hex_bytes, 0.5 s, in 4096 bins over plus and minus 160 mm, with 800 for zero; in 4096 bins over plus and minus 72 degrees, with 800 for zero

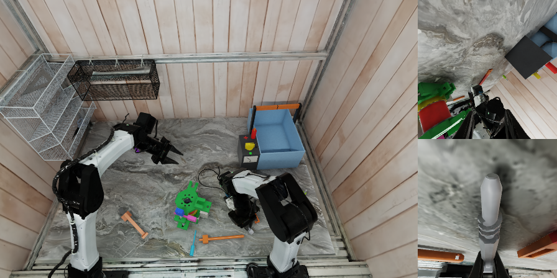R 122 888 288, 22 92 -32, 83 0 56, 12. L -147 758 521, 75 66 -2, 51 -55 66, 35. Camera 903, -2 78 63, 100 3 0

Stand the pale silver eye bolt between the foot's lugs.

7F57FF7FF8007FC800FFF7E18008158007FF7FBA27
